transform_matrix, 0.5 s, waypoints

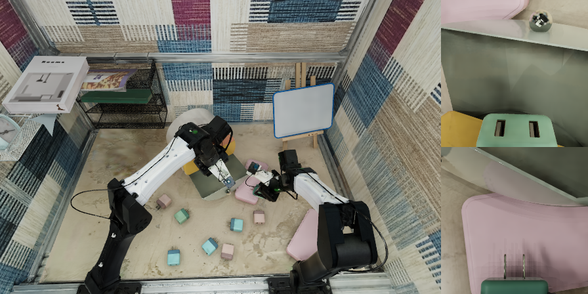R 329 -210 78, 31 48 -82, 84 -54 1, 40. L 364 -48 183, 24 -23 -94, -50 81 -32, 41. Camera -112 -45 889, 63 -2 -78, -3 -100 0
right matrix: 0.439 0.845 0.306 0.329 0.698 -0.535 0.475 -0.210 0.565 0.005 -0.825 0.078; gripper: 0.040
left matrix: -0.833 -0.498 0.239 0.364 -0.547 0.806 -0.227 -0.048 -0.079 -0.320 -0.944 0.183; gripper: 0.041

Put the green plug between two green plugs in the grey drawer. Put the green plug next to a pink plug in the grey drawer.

right matrix: 0.447 0.846 0.289 0.327 0.697 -0.532 0.481 -0.210 0.561 -0.014 -0.828 0.076; gripper: 0.020
left matrix: -0.832 -0.505 0.228 0.370 -0.549 0.807 -0.217 -0.046 -0.074 -0.305 -0.949 0.151; gripper: 0.020
